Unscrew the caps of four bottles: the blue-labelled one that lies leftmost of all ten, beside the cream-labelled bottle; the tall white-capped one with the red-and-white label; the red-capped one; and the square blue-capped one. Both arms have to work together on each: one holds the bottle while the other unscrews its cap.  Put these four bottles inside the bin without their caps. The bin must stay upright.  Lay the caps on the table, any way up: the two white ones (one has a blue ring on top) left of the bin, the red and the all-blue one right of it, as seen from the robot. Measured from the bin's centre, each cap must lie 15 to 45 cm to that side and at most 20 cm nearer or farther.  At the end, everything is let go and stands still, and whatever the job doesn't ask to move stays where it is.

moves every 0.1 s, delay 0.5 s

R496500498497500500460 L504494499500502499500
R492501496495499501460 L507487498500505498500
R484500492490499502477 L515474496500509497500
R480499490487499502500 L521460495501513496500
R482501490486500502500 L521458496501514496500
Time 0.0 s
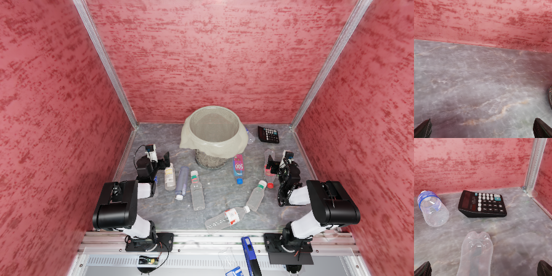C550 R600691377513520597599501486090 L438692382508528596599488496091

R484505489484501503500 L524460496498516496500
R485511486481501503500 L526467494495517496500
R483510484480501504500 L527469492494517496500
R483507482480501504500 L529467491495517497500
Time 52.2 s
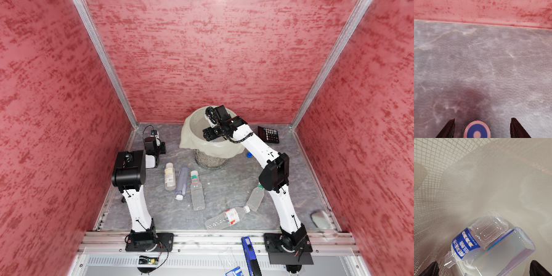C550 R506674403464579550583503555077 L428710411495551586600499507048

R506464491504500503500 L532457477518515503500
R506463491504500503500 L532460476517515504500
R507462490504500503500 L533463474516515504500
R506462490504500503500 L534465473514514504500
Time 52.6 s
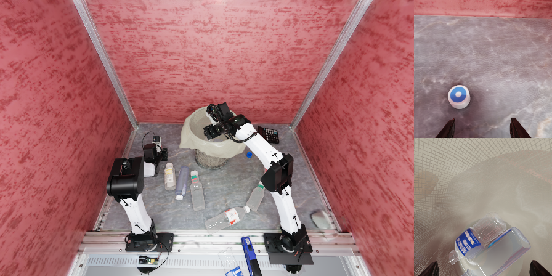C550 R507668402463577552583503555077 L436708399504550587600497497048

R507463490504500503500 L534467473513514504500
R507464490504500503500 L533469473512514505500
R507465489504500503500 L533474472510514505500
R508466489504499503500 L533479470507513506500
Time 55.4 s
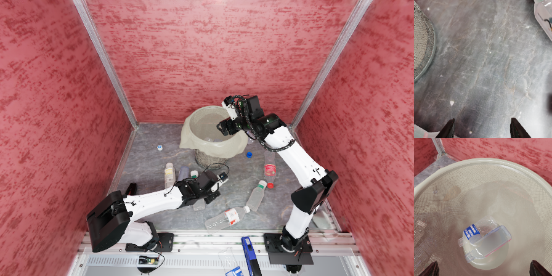C550 R521638387451562561579502561077 L514697333547578542552514416048

R506485489505496504514 L530501477489501513500
R505486490505496504508 L527501478489501513500
R505485491505497504500 L523501480489500512500
R503486492505497503500 L516501483491500510500
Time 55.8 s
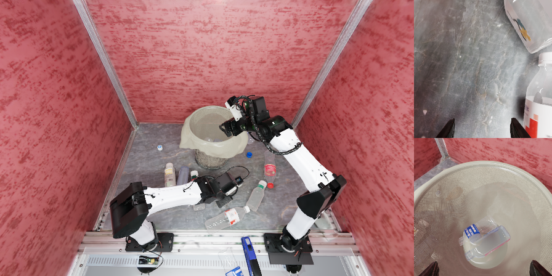C550 R524636385448559562578501563077 L526698326538587530546510412048

R501489494504497503500 L505501488494499507500
R501490494503497503500 L503501489495499506500
R501491495503498502500 L505501491496499505500
R502491494503498502500 L511501493496500504500
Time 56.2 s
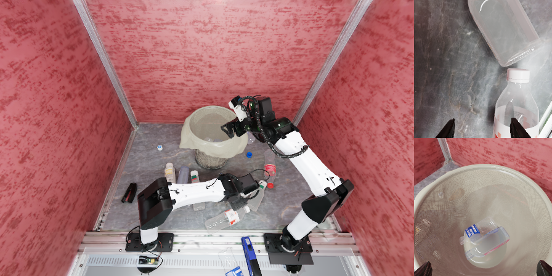C550 R526633383446556563576501565089 L539698320528594519542506409048

R501491494503498502500 L510501493497500504500
R502491494503498503500 L507501493497500504500
R501491495503498503500 L505500494498500503500
R502491495502498502500 L505501495
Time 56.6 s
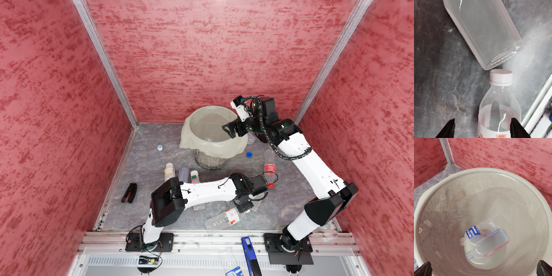C550 R527632382444554563575501566089 L542699316521597512541503409048

R501491495503498502500 L504503496499499502500
R501491495503498502500 L505503497
R500491495502498502500 L504502498
R500491495502498502500 L503500499
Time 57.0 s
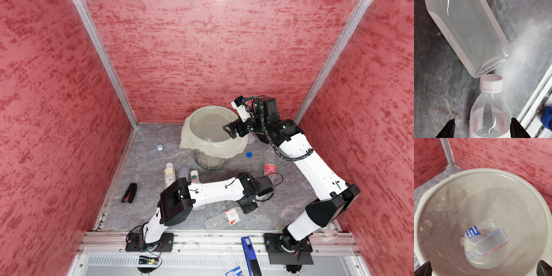C550 R528631381444553563575500566089 L546700314516598508540501408048

R500492496502499502500 L503498500
R500492496502499502500 L503497500
R500493496 L503497500
R500496498 L503498501
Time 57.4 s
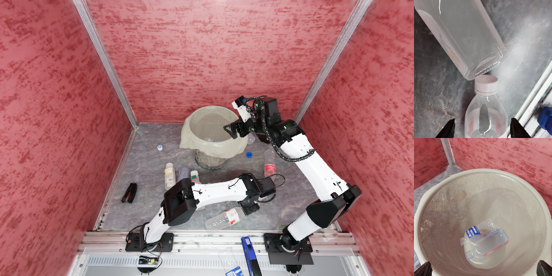C550 R528631381443553563575500567089 L547702313514599506540500408048

L502499501
R499502501
R499503501
R500502501
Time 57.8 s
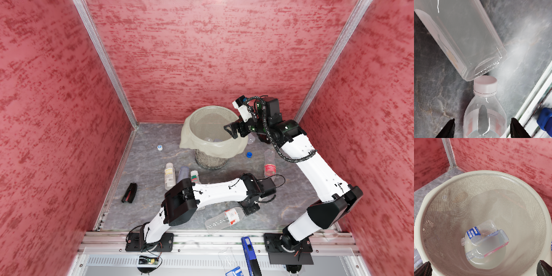C550 R528630380443552563574500567089 L547702313513599506540500408048

R500502501
hold
hold
hold
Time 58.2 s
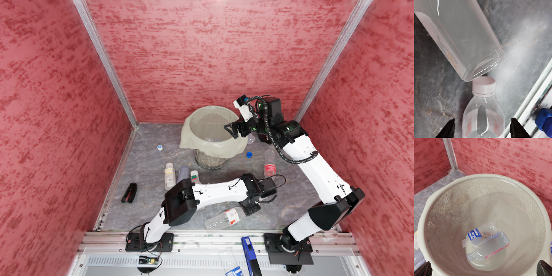C550 R528628380441550564574500568089 L547701313514599506541500409048

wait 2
L504504501
L508508502500498500500
L509519502
L509528503
L508533503
L506538503
L504535502
L504528503
L503517503
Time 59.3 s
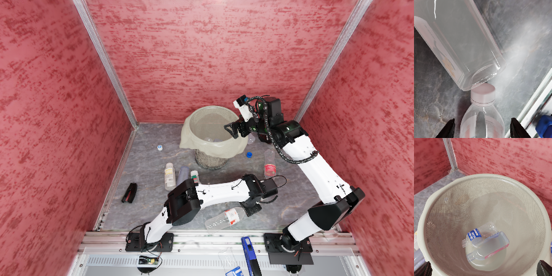C550 R528628380442550564574500568089 L549705313513599506542500409048

L502509502
L500505501
L498505501
L497505501
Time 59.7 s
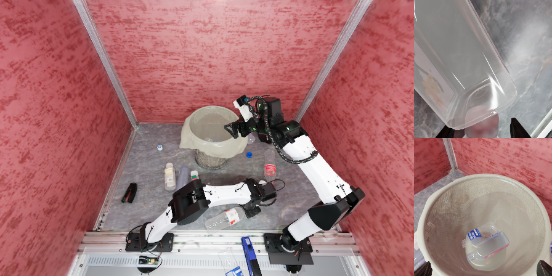C550 R528628380442550564574500568089 L551715314513599506542500409048

L497505501
L497505500500499501460
L497503500500499500460
L498502501500500500470
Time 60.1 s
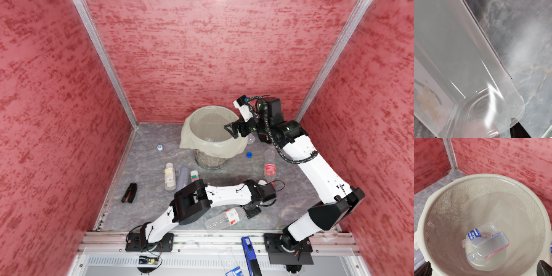C550 R528628380442550564574500568089 L552716314514599506542500409048

L498501501500500500470
L498501500500500500470
L499492499
L499484499
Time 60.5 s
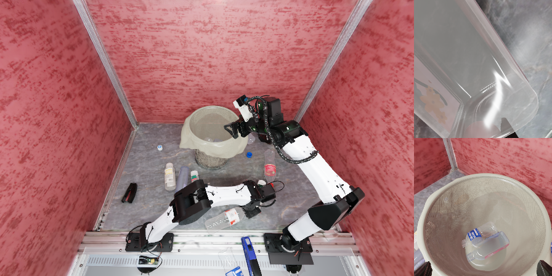C550 R528628380442550564574500568089 L552717314514599506542500409031

L498469499
L499455500
L500445501
L498437503501496494490
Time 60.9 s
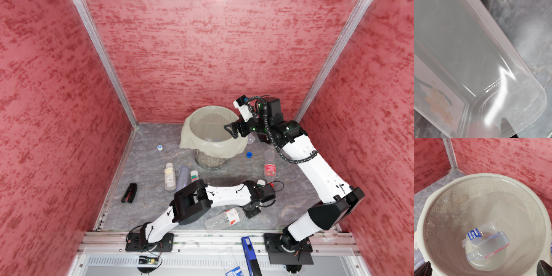C550 R528628380442550564574500568089 L552718314514599506542500409031

L492434504501493491490
L489440503500492491490
L483444506500488487490
L476451510499484485490
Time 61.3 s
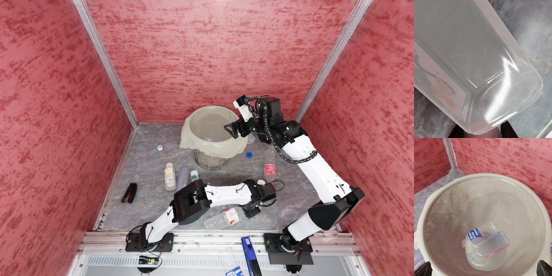C550 R528628380442550564574500568089 L551714314512599506542500409031

L470455513498482482490
L475451516498481476490
L479450518498482473490
L481451518498482471490
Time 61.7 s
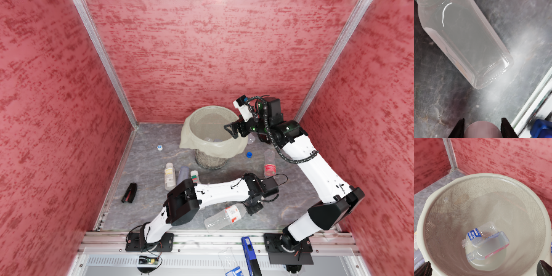C550 R528628380442550564574500568089 L550700314518598508546498411031

L481454519498484471490
L480457519497485471490
R499499498500500502500 L480457519497486471490
R499499496500501503500 L480457519498486470490
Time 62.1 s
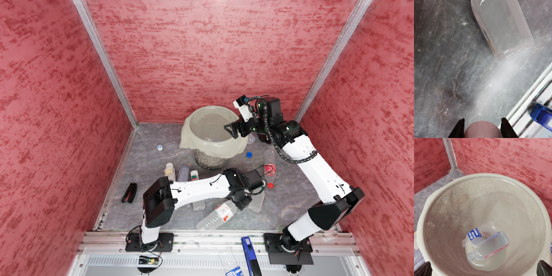C550 R528628380442551564574500568089 L538692317527596511561491421031

R498498491500503507500 L480458519498487470490
R497495486501504511500 L479458519498488470490
R497487481502506515500 L479458521499489470490
R496476479505506518500 L478458520499489470490
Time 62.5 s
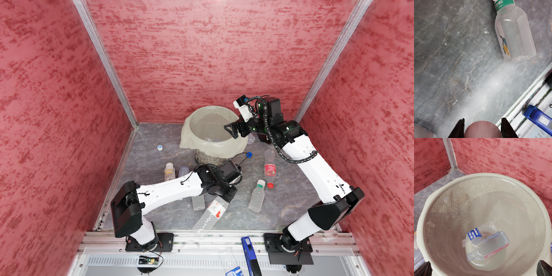C550 R528628380442551563574500568089 L526684323545588515571475435031

R495472479506507519500 L478459519500490469490
R497474480506507519500 L477458519500491469490
R498476481505507519500 L477458519501491469490
R499477481505508519500 L477457520501492470490
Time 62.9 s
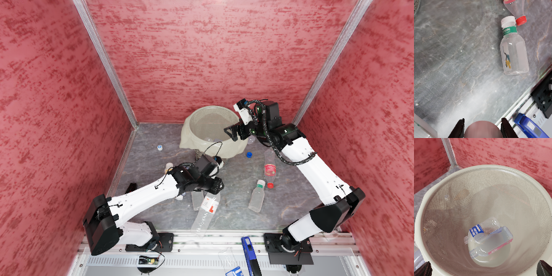C550 R529633378442552563576506565089 L515678329560577522574456449031

R499477481504508519500 L477457519502492470490
R499477481504508519500 L477456519503492470490
R500477482504508519500 L476457519504492470490
R500478482504508520500 L476456519505492470490
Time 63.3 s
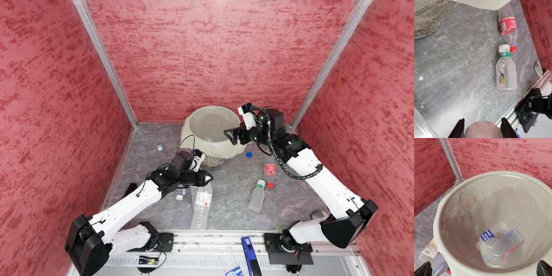C550 R528630372439542567578516561089 L504673336572562531570437465031

R500479481504508520500 L475455520505492471490
R500480481504509520500 L475454520506492471490
R500480482504509520500 L476453520507491472490
R500481483504509520500 L476453519507491473490
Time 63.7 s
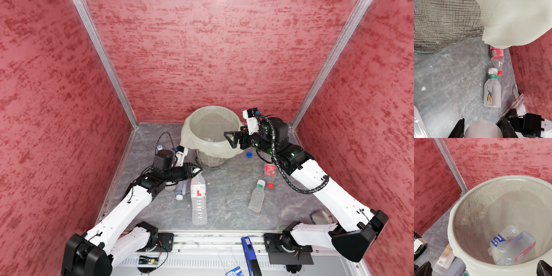C550 R528628366438533571579528555089 L493668344578545542557420479031

R500483484504510520500 L477454520507490474490
R499484485504510520500 L476455522507489475490
R498485485504510520500 L477457522506487476490
R499485486504510520500 L476457523506486476490
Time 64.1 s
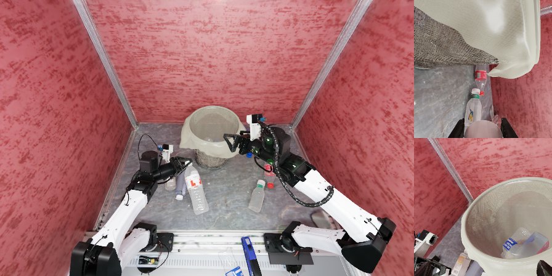C550 R526626360438524575577539551089 L482664352579527555538408491031

R498486486504511521500 L476457524507484477490
R497487487503511521500 L476458525506482478490
R496489487503511521500 L478459524505480478490
R495491489503511521500 L480459524505479479490
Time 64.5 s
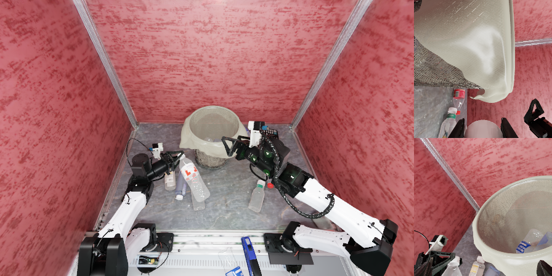C550 R524626355441515579574549546089 L474659359574510566515401498031

R492497491502511521500 L485459525504478480490
R489501492502511520500 L489459525503478480490
R489502492502510519500 L493456525504477482490
R491500493502510518500 L494454523505478484490
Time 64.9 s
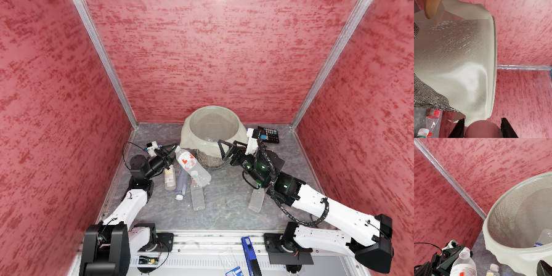C550 R520626351444507583570558542089 L469655366565499576497400502031

R496496494502508516500 L493460518505481487490
R499496495502507514500 L491467513504485490490
R500497495501506512500 L492472509504488493490
R498500495501504510500 L495473507504491495490
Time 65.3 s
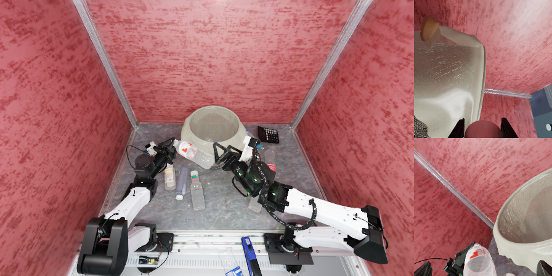C550 R514628347451497587562569538089 L466652374546493589476403505031

R496502494500503508500 L498472505505494496490
R497503495500503507500 L499472504506495497490
R496503494500503507500 L499473503506497497490
R496504494500502506500 L500474502506499498490
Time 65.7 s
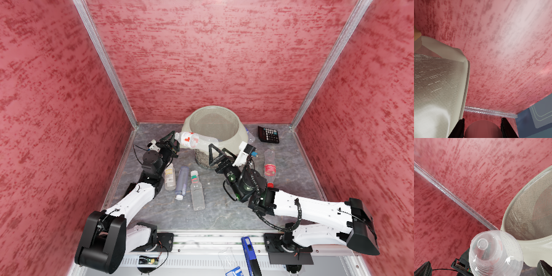C550 R511628346458490590556575535089 L466647379530490595466406501031

R498503494500501505500 L500473502507500498490
R500501495500501504500 L501473501507500498490
R501500496 L501472501507500498490
R500502496 L501475500507500498490
